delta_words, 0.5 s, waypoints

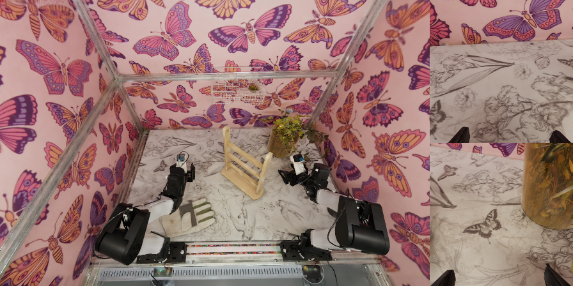R 353 800 479, -39 46 80, 91 4 42, 79. L -168 764 488, 2 33 94, 100 4 -4, 70. Camera 904, -2 77 64, 100 2 0

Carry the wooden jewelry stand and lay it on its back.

R left 65 up 44 near 72 tipaway 4 ccw 41 tipleft 2 close 5 L right 150 up 138 near 27 tipaway 14 tipright 3 close 1
